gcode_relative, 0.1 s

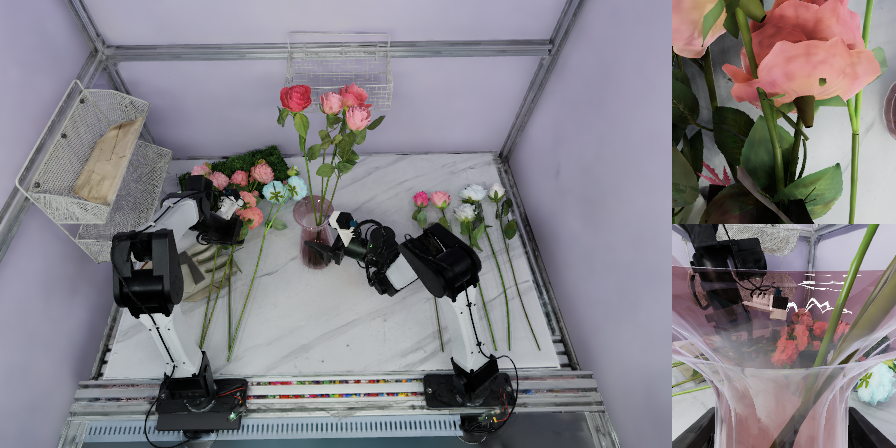R 370 42 130, 43 90 4, 90 -43 -1, 78. L 389 255 68, 20 -37 -91, -28 -91 31, 4. Camera -194 -6 994, 56 0 -83, -2 -100 -1

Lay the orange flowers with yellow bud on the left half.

T1 G91 G1 X0.0 Y0.0 Z0.0 A0.0 B0.0 C0.0 S70.0
T2 G91 G1 X-0.2 Y-0.4 Z0.1 A0.0 B0.0 C0.0 S0.0
